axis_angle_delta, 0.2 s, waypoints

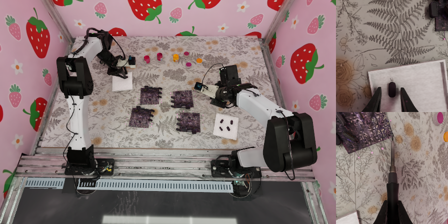R 312 -230 80, 50 14 -85, 84 -32 44, 15. L 473 214 24, -2 -40 -92, -100 3 0, 27. Camera -168 -40 832, 46 2 -89, 2 -100 -2

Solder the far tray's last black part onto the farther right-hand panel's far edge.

right position: 0.0 0.0 0.0; rotation: -0.71 -0.05 -0.71 0.1; gripper: 0.0
left position: -0.1 0.1 -0.4; rotation: 0.47 0.88 -0.07 0.4; gripper: 2.7
